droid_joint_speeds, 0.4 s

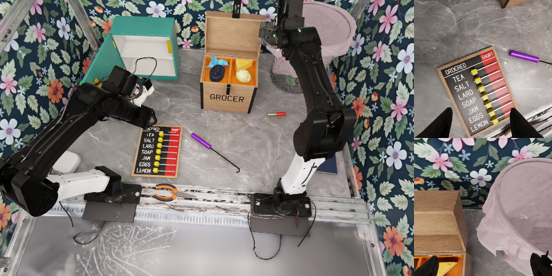R joints 11 100 107 -41 13 8, 500 -240 327, 82 -6 -56, -6 -100 3, 93. L joints -26 61 61 -64 7 -6, 214 184 191, 33 -27 -90, -38 -92 14, 62. Camera -197 -49 878, 46 3 -89, 7 -100 0

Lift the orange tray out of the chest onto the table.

[0.37, -0.02, -0.04, -0.24, 0.22, 0.27, 0.00, 0.00, 0.00, 0.00, 0.00, 0.00, 0.00, 0.34]
